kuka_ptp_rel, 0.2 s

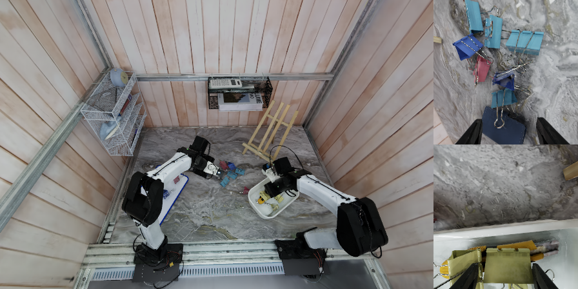R joints 15 79 43 -38 -3 -12, 262 -223 49, 26 13 -96, 46 -89 0, 60. L joints -27 101 75 -39 13 93, 358 88 98, 27 -37 -89, -79 45 -42, 55. Camera -121 65 884, 63 -2 -78, -3 -100 0

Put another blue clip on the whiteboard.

R: PTP_REL {A1 -0.02, A2 0.06, A3 -0.02, A4 0.06, A5 -0.01, A6 -0.05}
R: GRIP(60.5)
L: PTP_REL {A1 0.01, A2 0.05, A3 -0.06, A4 0.15, A5 0.06, A6 -0.03}
L: GRIP(55.4)
